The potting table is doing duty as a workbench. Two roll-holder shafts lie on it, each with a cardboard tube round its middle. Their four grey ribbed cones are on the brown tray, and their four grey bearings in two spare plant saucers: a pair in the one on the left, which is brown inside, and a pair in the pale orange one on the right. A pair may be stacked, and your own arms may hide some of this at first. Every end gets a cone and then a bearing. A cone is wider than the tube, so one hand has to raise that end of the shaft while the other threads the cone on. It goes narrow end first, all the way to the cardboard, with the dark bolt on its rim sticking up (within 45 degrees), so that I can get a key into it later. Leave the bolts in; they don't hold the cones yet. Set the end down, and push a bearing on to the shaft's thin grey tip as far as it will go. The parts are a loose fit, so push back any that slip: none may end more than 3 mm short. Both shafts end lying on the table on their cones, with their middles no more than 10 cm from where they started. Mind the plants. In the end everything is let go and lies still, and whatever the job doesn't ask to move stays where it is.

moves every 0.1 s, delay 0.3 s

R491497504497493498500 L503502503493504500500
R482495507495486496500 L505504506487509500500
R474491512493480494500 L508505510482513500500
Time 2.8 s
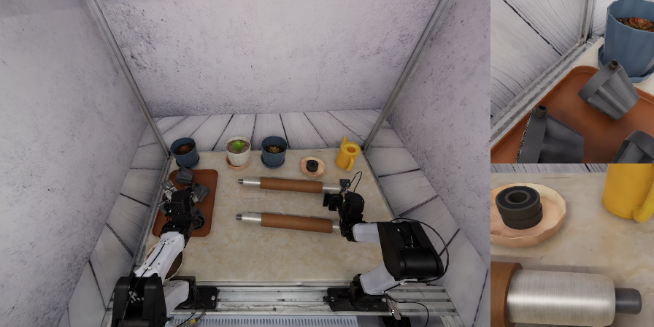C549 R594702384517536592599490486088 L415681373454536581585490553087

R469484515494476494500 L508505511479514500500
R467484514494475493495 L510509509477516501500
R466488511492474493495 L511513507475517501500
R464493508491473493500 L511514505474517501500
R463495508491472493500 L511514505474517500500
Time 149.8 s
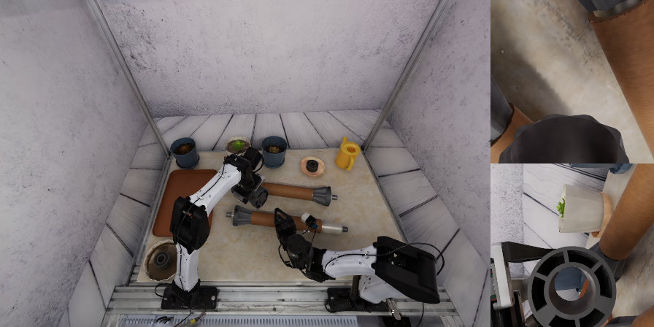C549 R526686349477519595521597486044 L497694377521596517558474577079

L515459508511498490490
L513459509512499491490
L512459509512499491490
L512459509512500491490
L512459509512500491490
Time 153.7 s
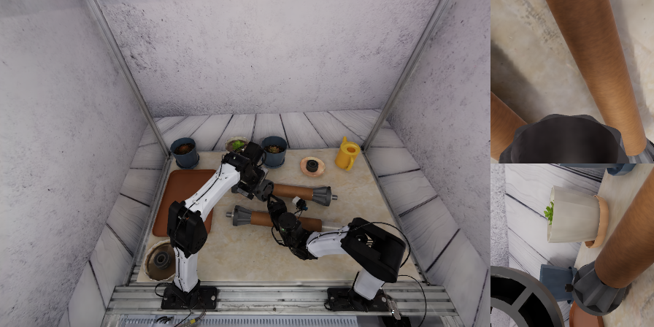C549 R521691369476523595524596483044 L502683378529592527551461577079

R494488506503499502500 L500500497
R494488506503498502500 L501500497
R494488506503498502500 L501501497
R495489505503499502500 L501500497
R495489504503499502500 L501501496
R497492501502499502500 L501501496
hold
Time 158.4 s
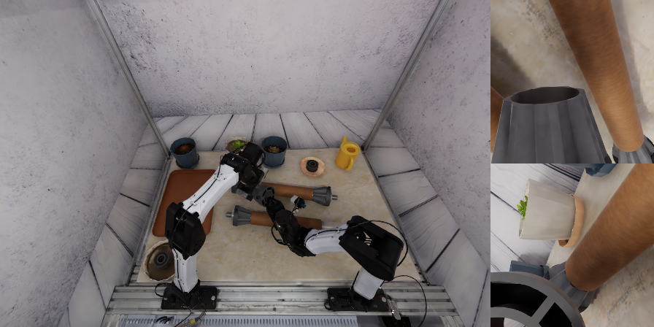C549 R521696370478531592538590479025 L501682378531591527549461578087

R494458505510501519490 L476483501499504503500
R494458505509501519490 L483492499498504503500
R494459505509501518490 L490502497497505504500
R502460501506501512490 L493501499497505504500
R510465498501501505490 L493499502498504503500
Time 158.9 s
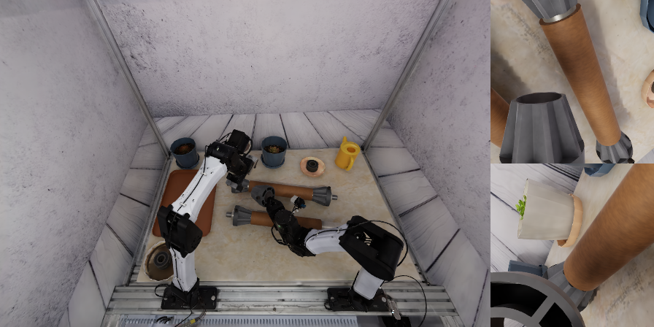C549 R521697370478532592539590478025 L493670381532590531546457577087

R519471492495501495490 L493501504498503503500
R525482488489501487490 L493506505497503504500
R530494487485501481490 L494509505497504504500
R533504487482501477490 L496510506497504504500
R535511485479500476490 L503520503499511505500
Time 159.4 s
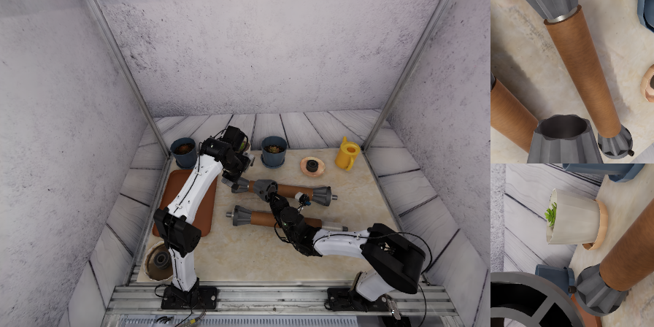C549 R524684368477528593531593480025 L490664379532590530548457577087

R535513483478499476490 L510525501502517505500
R537512480477498479490 L516530499504523506500
R538511478477498482490 L520525497508527505500
R540511477476497485490 L525516498512529503500
R541511476476496488490 L526513497514530502500
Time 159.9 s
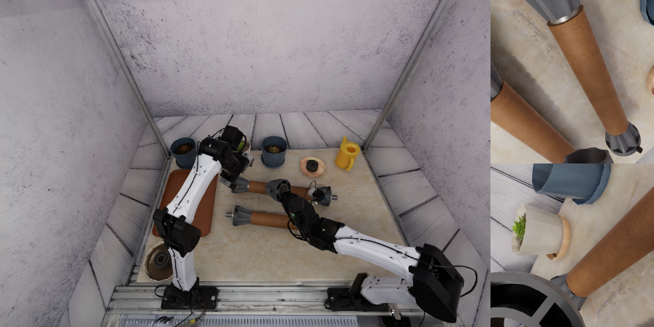C549 R537678363487548587548580463025 L489666378532591528554459573087

R542512475475495492490 L525513499514530501500
R541512473475495495490 L524516500514529502500
R526511477480494497490 L519513503511522501500
R523511477480493500490 L519513503511522501500
R524511476479492502490 L520512501511523501500
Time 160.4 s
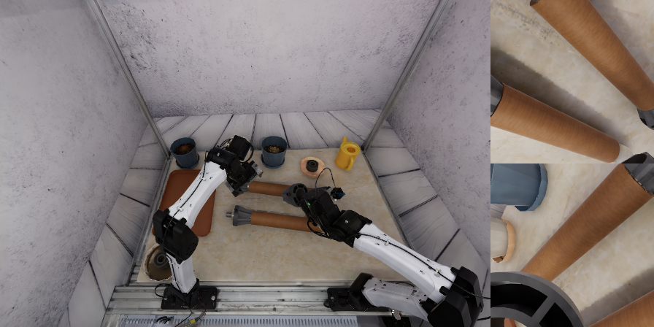C549 R555677356495570572555562444025 L497672375537589525575455549087

R520509480482493503490 L517511501510520502500
R524508478482493505490 L519512499510522502500
R523508476481492508490 L520513499511523502500
R517508478483491508490 L517513499510520501500
R519509477483492509490 L518514498510522501500
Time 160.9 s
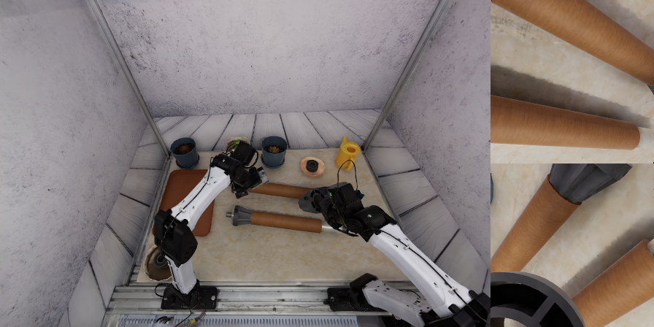C549 R569679350494583556552550431025 L503676373542587524584452526087

R518510474484490512490 L520514498511524501500
R510508476486490512490 L517511499510520501500
R514509476487491514490 L519513498510522501500
R512509475488491517490 L521515497511524501500
R504508479490490517490 L518513498510520501500
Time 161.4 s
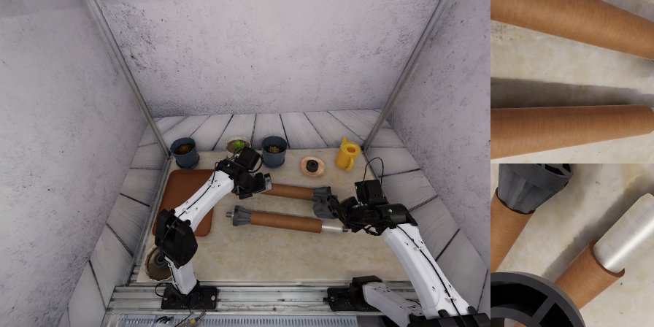C549 R584682344489590542545542421025 L508680371546586522588452502087

R507511478491492519490 L519516497510522502500
R506512477493492522490 L521517497511524502500
R500509481494493522490 L517515499509520501500
R501512480496495524490 L519520497509522502500
R498514479499495529490 L521523497509524502500
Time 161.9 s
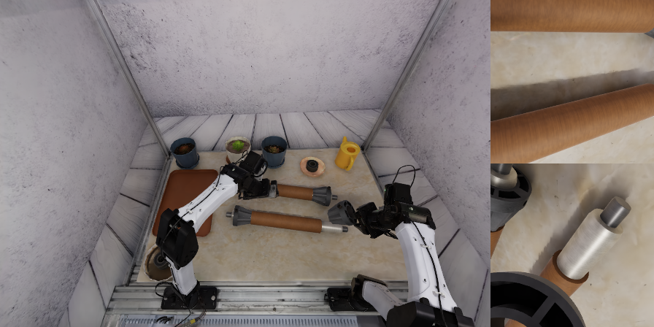C549 R596685338481592536539540417025 L514682368550585519586454479087

R503516476501499535490 L524527495510528503500
R505519475503501537490 L526531494510530503500
R500516478507500539490 L526535493510530504500
R497510481510502540490 L526536493510530504500
R485501489510500534490 L526535493511530504500
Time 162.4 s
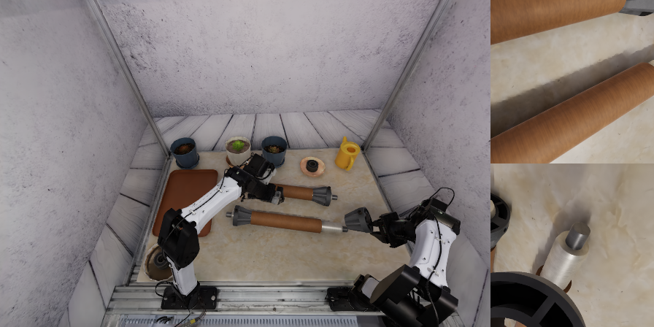C549 R611691331472589537525543413025 L521683365554583516578458453087

R473492497510498528490 L526534493511531504500
R464484502509497525490 L526534493511531503500
R462483503507499526490 L526533493511531503500
R462484502505500526490 L527530494512531502500
R463484502504501526490 L528527495512531501500
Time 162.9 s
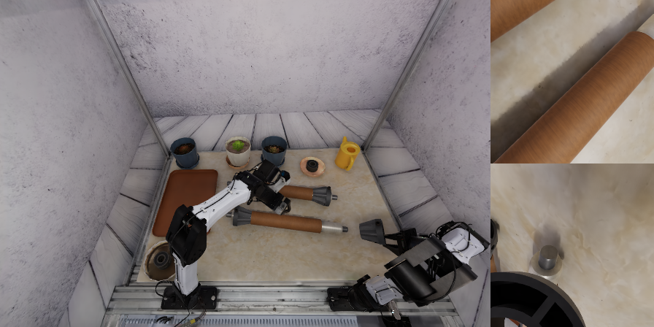C549 R622699325461582541515550415025 L529690360554584507559468426087

R465485501503502525490 L528525495513531501500
R470485501502502523490 L528526494512531501500
R475484501501503519490 L521523496509523501500
R480485500500503515490 L520523496508522501500
R483487499499502512490 L517523496507520501500
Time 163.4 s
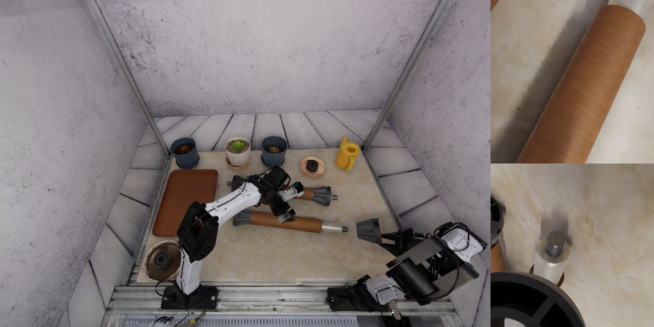C549 R619699325454578543514554417025 L536696356553585501535479409087

R486490498498501509490 L518523497506520501500
R489493497498501507490 L514523496504516501500
R493495497498501505490 L513523496503515502500
R496498497498501503490 L511522496503514502500
R499499498 L513523496503514502500
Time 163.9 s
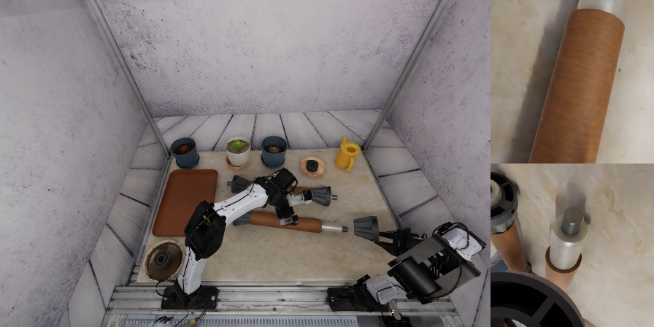C549 R614697326445570546505558418025 L542699354552585497511490401087

R500500498 L512524495502514502500
L512525495502514502500
L510524495501512502500
L508522496500509502500
L506519496499507502500
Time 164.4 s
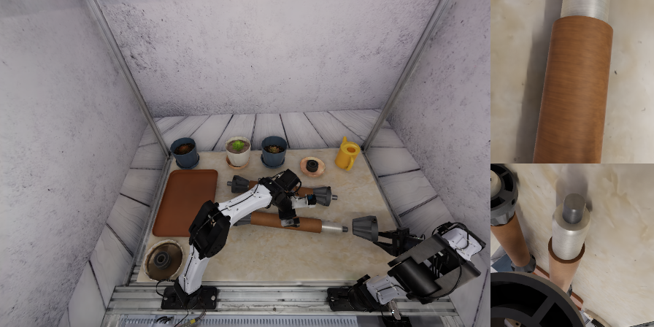C549 R612696326443568545503557418025 L545701352551586495499495400087

L506518498499506502500
L505519498499505502500
L505520498498505502500
L503519497498504502500
L503511498
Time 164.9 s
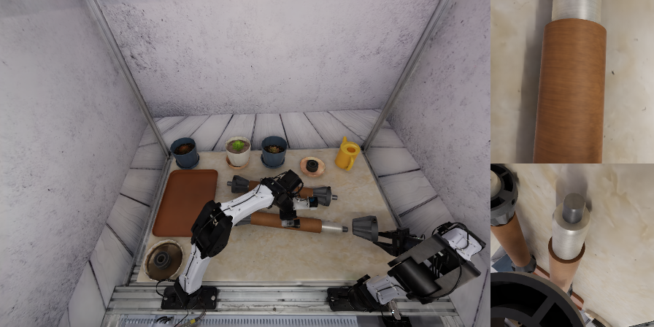C549 R612696326443568545502556418025 L546701352550586494493497400087

L502502499
L502497500
L502497501
L501497501
L501497501
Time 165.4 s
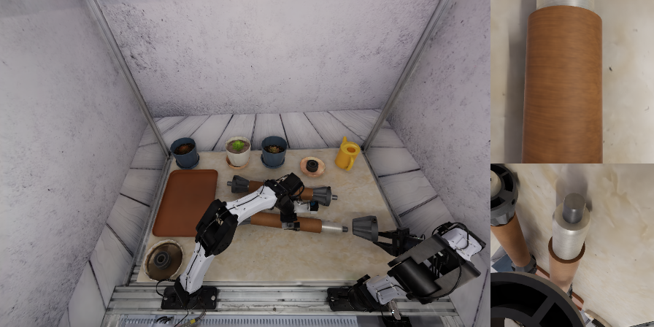C549 R612696326443569545503557418025 L547707351548587491489495401087

L500498501
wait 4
L507510502
L513519502500502500500
L514521502
L513527500
L511526498
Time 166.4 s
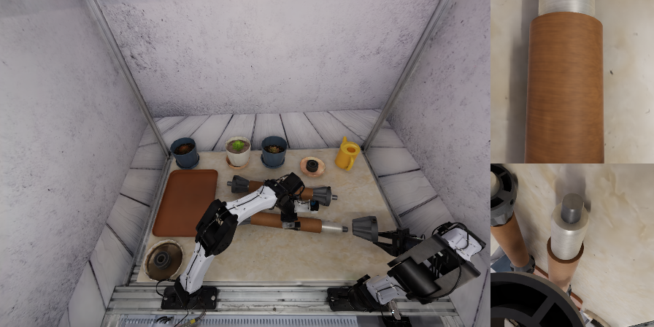C549 R612696325443569545503556417025 L548707351549587491489496401087

L511522499
L510520499
L508517500
L506516500
L505516501
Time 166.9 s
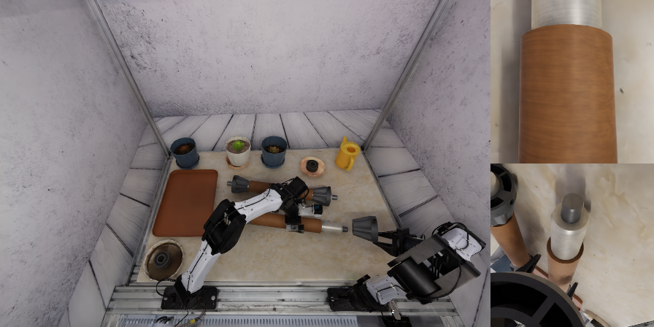C549 R612696325443569545503556417025 L553714351549587490486496401087

L505516500
L505516500
L505516500
L503513500
L501511501
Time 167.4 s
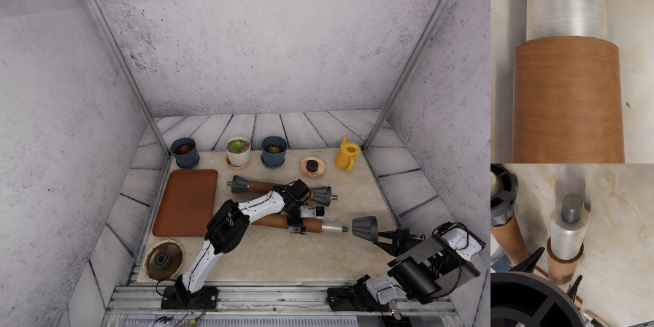C549 R612696325443569545503556417025 L555717351549586490486497401087

L500509501
L499509501
L499510501
L499510501
L499509500
L499506500
L499502501
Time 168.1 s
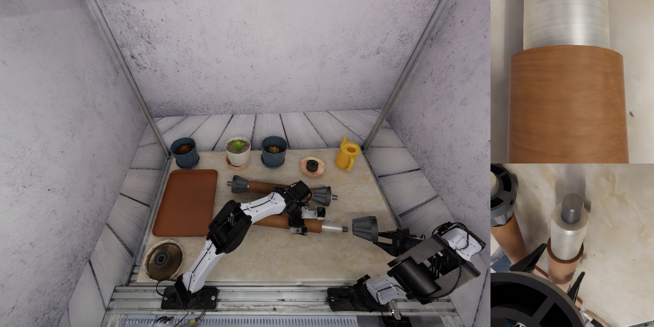C549 R612696325443569545503556417025 L557719350549586490486496401087

hold
L499500501501500500460
L499500501501500500460
L499500500500500500460
L499500501501500500460
